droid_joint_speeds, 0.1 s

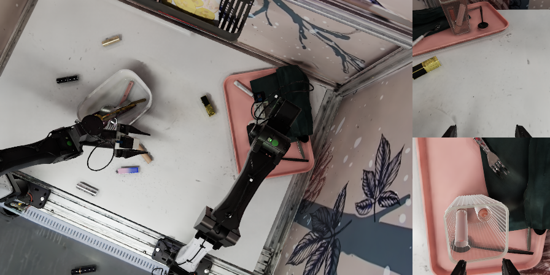R joints -8 132 137 -80 1 -42, 488 -376 164, 24 -3 -97, 54 -83 16, 29. L joints -37 103 48 27 32 22, 311 -46 109, 27 -86 -42, -96 -25 -11, 50. Camera 321 -254 1115, 8 4 -100, 39 -92 0

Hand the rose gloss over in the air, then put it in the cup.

[-0.01, -0.02, -0.03, 0.04, -0.02, 0.00, 0.67, 0.00, 0.00, 0.00, 0.00, 0.00, 0.00, 0.44]
